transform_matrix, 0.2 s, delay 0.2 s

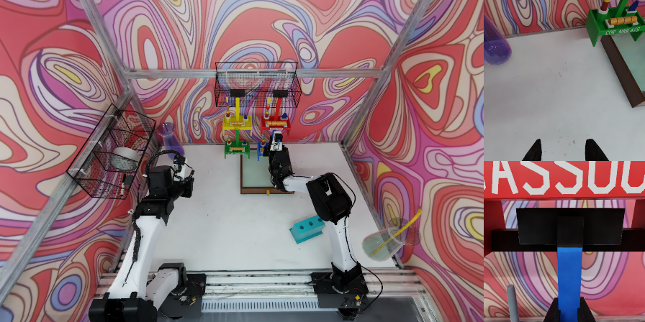R 578 -91 217, 99 0 15, 0 -100 -4, 14. L 327 276 236, 81 -15 -57, -18 -98 0, 32. Camera -122 58 885, 64 0 -77, -1 -100 -1
right matrix: -0.155 0.004 0.988 0.578 -0.045 -0.999 -0.003 -0.091 0.987 -0.045 0.155 0.217; gripper: 0.014
left matrix: 0.563 -0.182 0.806 0.327 -0.105 -0.983 -0.148 0.276 0.819 -0.001 -0.573 0.236; gripper: 0.032

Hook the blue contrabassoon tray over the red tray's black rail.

right matrix: -0.141 0.015 0.990 0.590 -0.042 -0.999 0.009 -0.089 0.989 -0.040 0.142 0.212; gripper: 0.000
left gripper: 0.033
